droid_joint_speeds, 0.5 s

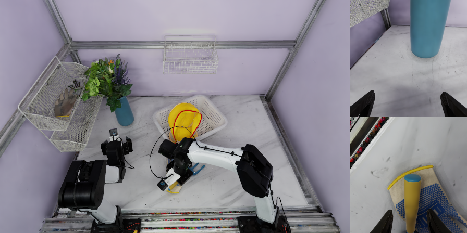R joints 58 116 90 -60 -11 -75, 181 51 48, -15 14 -98, 73 69 -1, 49. L joints 1 91 20 49 -15 0, 382 353 74, 89 27 -36, 26 -96 -9, 93. Camera -126 63 877, 64 -1 -77, -2 -100 0

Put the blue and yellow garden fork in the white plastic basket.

[0.00, 0.03, -0.06, 0.09, 0.00, 0.00, 0.48, 0.00, 0.00, 0.00, 0.00, 0.00, 0.00, 0.00]
